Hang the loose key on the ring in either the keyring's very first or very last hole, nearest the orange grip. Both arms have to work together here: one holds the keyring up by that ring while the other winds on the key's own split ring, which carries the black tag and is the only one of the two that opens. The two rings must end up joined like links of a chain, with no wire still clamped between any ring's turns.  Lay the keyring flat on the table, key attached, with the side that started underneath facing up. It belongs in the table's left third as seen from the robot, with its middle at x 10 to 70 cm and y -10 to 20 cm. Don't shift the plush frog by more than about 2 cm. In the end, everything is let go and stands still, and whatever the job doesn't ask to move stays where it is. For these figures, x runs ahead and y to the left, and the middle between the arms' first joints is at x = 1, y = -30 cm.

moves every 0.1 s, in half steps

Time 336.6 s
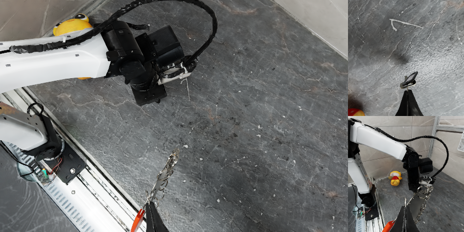C574 R487598248470518594595500530001 L482666313512599506534501406002

L503508503
L500508503
L501506501
hold
L504498501
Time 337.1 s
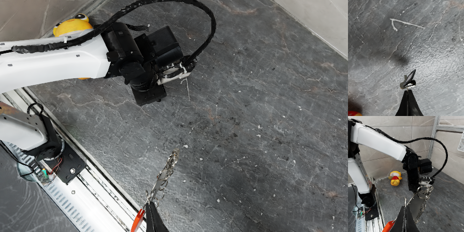C574 R487598248470518594595500530001 L482667313514599506535501406002

hold
hold
hold
L499496499
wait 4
L500470500506504486499
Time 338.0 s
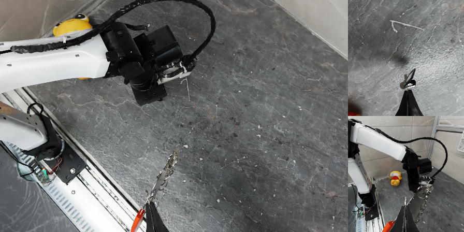C574 R487598248470518594595500530001 L482667313515599506535500406002

R500498500 L500444500510508473499
R500498500500498497500 L500420500515510462499
L504412501518510456499
R501498501501498493500 L504416499518512456499
R501498501503498491500 L504422499520514457499
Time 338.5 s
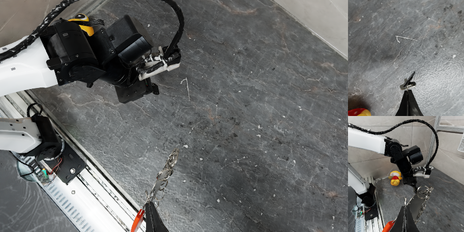C574 R487598247470518594595498531001 L480652312539591514530502405002

R501498501503496489500 L506424497524516459499
R501498501503494489500 L510422496525518460499
R501498501503494486500 L516420493528522460499
R504498501504494484500 L520418494531524463499
R503498500506494483500 L523420491532528464499
